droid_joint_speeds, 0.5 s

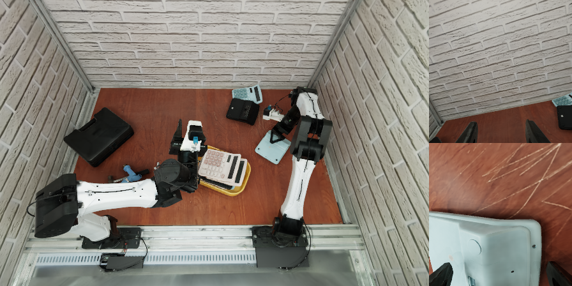R joints -13 141 121 -82 -16 -66, 426 -354 34, -14 31 -94, 75 -58 -30, 92. L joints -70 87 51 57 -70 36, 270 16 348, 99 2 12, 5 -96 -27, 45. Camera -122 -48 911, 50 -2 -86, -1 -100 2

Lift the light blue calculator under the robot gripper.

[0.00, 0.00, -0.04, 0.04, 0.00, 0.00, 0.00, -0.18, 0.86, 0.57, 0.28, 0.13, -0.64, 0.53]
